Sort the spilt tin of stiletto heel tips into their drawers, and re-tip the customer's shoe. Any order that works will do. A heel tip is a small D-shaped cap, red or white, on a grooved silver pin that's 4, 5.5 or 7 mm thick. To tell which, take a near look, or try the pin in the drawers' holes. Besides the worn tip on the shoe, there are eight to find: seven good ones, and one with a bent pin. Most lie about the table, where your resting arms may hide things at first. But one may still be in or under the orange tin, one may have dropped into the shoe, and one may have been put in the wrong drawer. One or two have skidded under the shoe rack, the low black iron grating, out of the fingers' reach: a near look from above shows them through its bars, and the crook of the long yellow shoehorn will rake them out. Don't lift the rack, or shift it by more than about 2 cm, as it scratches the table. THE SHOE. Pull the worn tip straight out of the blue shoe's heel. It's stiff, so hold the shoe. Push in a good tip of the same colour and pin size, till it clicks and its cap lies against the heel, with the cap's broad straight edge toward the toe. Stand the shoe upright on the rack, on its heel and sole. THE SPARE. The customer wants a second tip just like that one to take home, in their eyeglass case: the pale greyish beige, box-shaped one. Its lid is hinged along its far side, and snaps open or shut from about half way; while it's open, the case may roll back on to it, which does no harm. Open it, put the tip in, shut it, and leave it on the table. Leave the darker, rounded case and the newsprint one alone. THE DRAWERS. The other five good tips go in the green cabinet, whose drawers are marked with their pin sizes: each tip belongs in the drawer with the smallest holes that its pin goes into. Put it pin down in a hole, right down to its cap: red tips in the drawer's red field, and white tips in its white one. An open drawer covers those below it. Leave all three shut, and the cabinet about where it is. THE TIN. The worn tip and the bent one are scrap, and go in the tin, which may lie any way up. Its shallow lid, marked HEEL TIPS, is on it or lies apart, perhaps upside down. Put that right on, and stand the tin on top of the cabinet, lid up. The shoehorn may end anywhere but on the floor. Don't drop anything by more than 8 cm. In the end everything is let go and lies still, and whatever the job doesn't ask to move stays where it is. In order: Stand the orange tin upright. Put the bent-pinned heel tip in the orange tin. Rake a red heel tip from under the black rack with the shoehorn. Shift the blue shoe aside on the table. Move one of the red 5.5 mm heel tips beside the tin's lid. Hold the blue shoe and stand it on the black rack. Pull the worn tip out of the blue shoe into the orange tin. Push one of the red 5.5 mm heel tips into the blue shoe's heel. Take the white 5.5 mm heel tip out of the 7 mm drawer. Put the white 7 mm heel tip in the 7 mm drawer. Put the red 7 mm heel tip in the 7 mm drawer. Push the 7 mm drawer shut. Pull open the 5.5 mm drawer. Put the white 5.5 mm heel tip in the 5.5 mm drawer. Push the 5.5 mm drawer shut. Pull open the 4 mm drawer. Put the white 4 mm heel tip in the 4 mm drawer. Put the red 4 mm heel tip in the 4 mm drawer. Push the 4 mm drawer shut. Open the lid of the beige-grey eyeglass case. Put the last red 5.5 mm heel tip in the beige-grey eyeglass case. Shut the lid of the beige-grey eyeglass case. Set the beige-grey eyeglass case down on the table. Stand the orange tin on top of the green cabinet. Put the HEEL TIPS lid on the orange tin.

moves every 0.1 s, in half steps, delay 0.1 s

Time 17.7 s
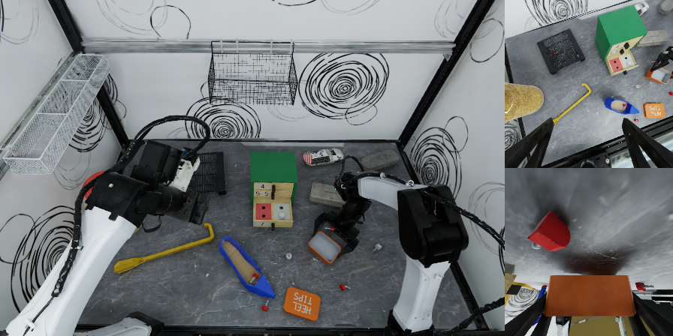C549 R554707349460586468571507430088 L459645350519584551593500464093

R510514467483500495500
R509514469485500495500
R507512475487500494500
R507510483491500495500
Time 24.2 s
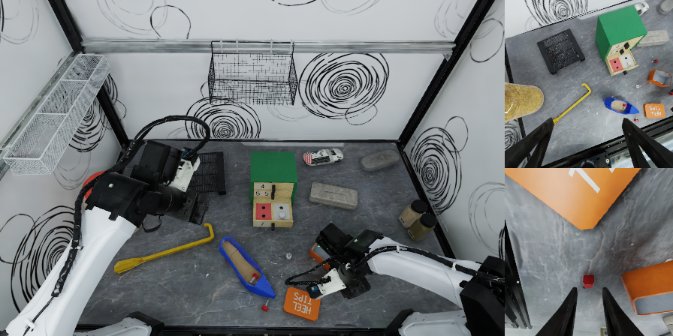C549 R562709320512599504466500594035 L459645350519584551593500464093

R498522501
R501518496499502498500
R501510496
hold
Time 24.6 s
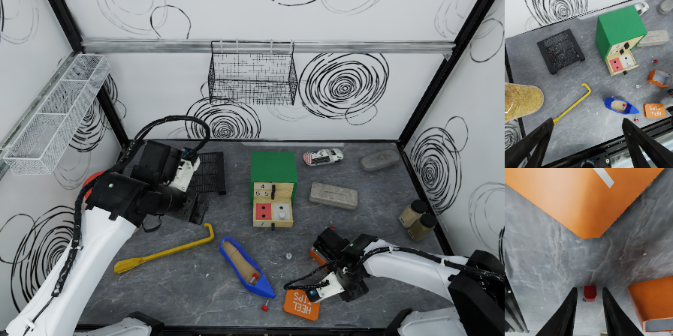C549 R562713319513599504465501594035 L459645350519584551593500464093

hold
hold
hold
R500500500500500500494
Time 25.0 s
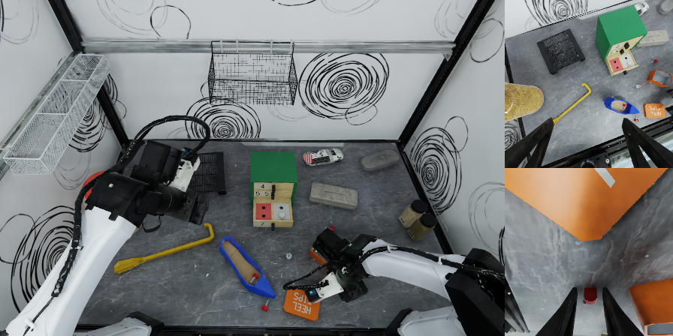C549 R562713319513599504465501594035 L459645350519584551593500464093

R500500500500500500494
R500500500500500500488
R500500500500500500488
R500500500500500500488
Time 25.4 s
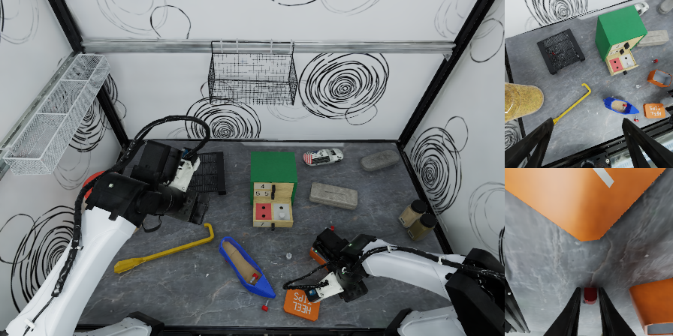C549 R562713319513599504466501594023 L459645350519584551593500464093

R500500500500500500489
R500500500500500500491
R500500500500500500492
R500500500500500500495
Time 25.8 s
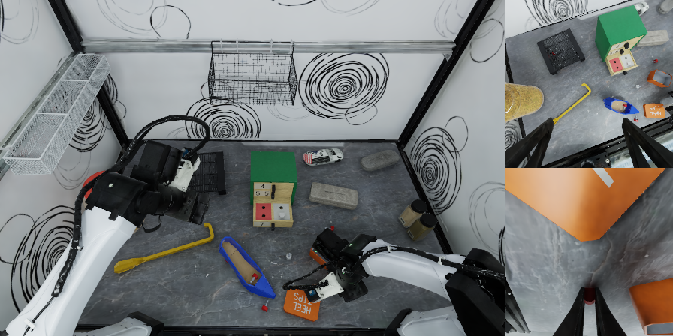C549 R562713319513599504466501594015 L459645350519584551593500464093

R500500500500500500495
R513472485493504496504
R526444468486508490500
R515408484490530497500
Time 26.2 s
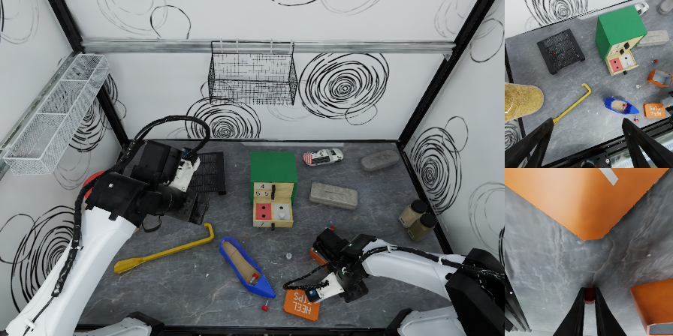C549 R563713318515599502466503594015 L459645350519584551593500464093

R498384508500554506500
R481388542509588517500
R474402561511616526500
R472428575509628532500
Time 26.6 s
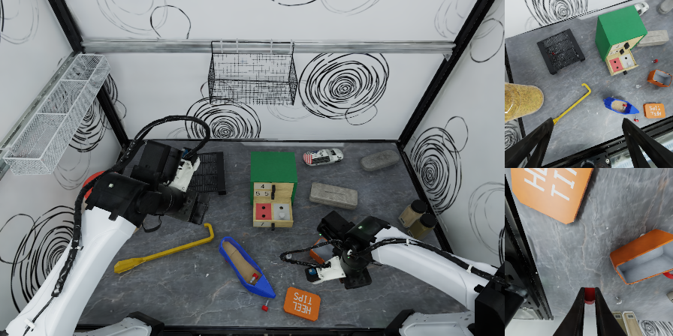C549 R561697324511599503493498600015 L459645350519584551593500464093

R468448582508630536500
R468476582506618535500
R467490584509606534500
R478514562505572524500
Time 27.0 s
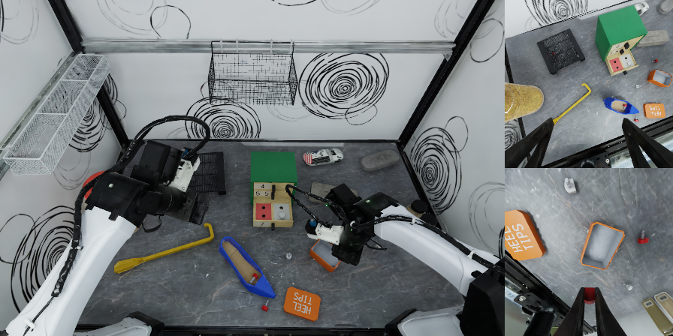C549 R558690336500600505552496586015 L459645350519584551593500464093

R488528540502544515500
R493520525503522511500
R494512513502512509500
R493502510504506507500
